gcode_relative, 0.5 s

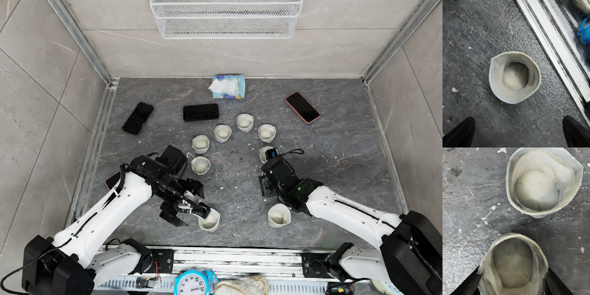R 270 -118 34, 47 12 -87, 25 -97 0, 56. L 148 141 113, -25 -43 -87, -88 48 2, 91. Camera 23 36 842, 42 3 -91, 2 -100 -2

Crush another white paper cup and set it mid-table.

T1 G91 G1 X-0.2 Y0.3 Z0.1 A-0.2 B0.0 C0.1 S80.2
T2 G91 G1 X-0.8 Y-4.7 Z-2.6 A-0.5 B0.1 C0.2 S91.4
